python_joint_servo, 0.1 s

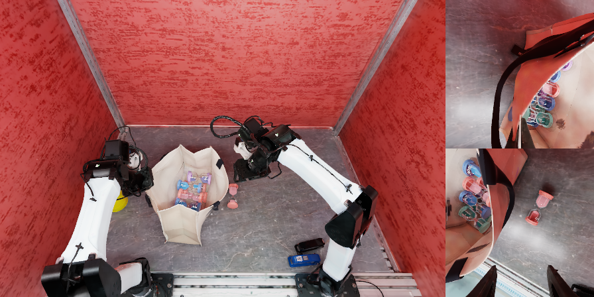R joints 40 106 111 -80 -12 20, 287 -25 232, 8 31 -95, 38 -89 -26, 54. L joints 9 71 67 -63 17 -12, 278 294 206, 41 -24 -88, 20 -92 34, 2. Camera -120 58 888, 63 -2 -77, 0 -100 2
right.servo_j([0.690, 1.858, 1.939, -1.388, -0.207, 0.347])
right.gripper.move(0.054)
left.servo_j([0.153, 1.235, 1.169, -1.099, 0.304, -0.201])
left.gripper.move(0.002)

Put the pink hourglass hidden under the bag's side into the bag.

right.servo_j([0.654, 1.857, 1.842, -1.317, -0.220, 0.459])
right.gripper.move(0.055)
left.gripper.move(0.000)
